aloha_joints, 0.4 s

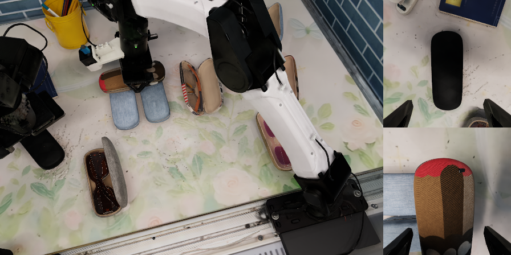R joints 37 138 126 -69 -1 -54, 403 -2 72, 8 14 -99, 100 -1 8, 89. L joints -23 84 56 -50 -15 -52, 276 231 99, 28 16 -94, 50 -87 0, 89. Camera -143 -11 694, 50 -12 -86, -25 -97 -1
[-0.410, 1.464, 0.973, -0.875, -0.266, -0.910, 0.99, 0.639, 2.411, 2.194, -1.206, -0.024, -0.951, 0.99]

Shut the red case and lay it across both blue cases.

[-0.410, 1.464, 0.973, -0.875, -0.266, -0.910, 1.00, 0.629, 2.426, 2.356, -1.348, -0.020, -0.937, 1.00]
